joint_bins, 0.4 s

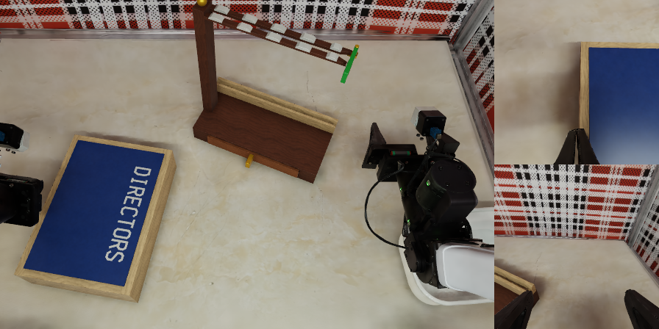R joints 4 83 17 57 6 -2, 383 -298 151, 99 -4 -16, -4 -100 5, 87. L joints 14 65 35 -22 15 19, 299 333 112, 64 -10 -76, -17 -99 0, 0. Camera -6 0 755, 47 -4 -88, -2 -100 3

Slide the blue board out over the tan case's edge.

128 128 128 128 128 128 255 128 130 124 132 128 129 0
